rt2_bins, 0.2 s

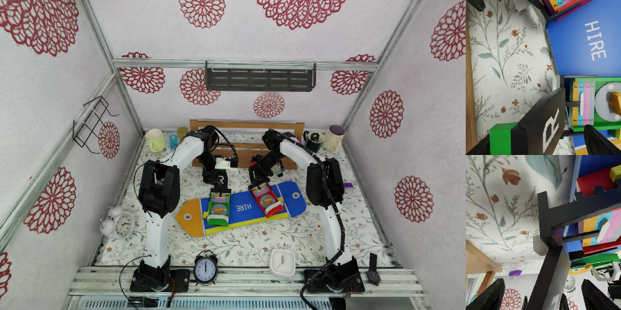R 407 -40 75, -15 56 -81, -99 -14 9, 79. L 382 113 101, -5 -35 -93, -100 6 3, 80. Camera -140 60 876, 64 -1 -77, 0 -100 1

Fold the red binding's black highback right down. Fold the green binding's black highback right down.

0 121 124 130 127 129 128 39 120 128 134 127 127 128 38
